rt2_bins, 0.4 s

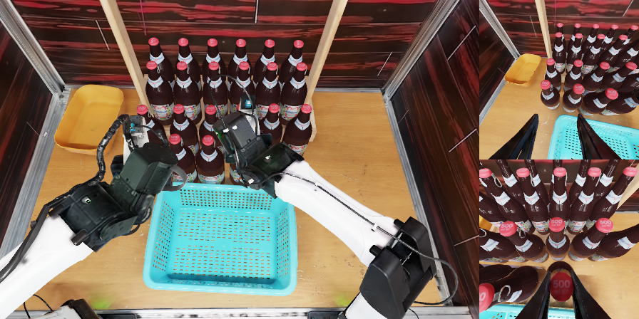R 407 -54 223, 76 1 -65, 2 -100 0, 29. L 317 156 289, 82 11 -56, 13 -99 -1, 56. Camera -7 -12 867, 48 -4 -88, -1 -100 3

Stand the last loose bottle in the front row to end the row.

0 129 129 121 128 128 128 255 128 128 128 128 128 128 103
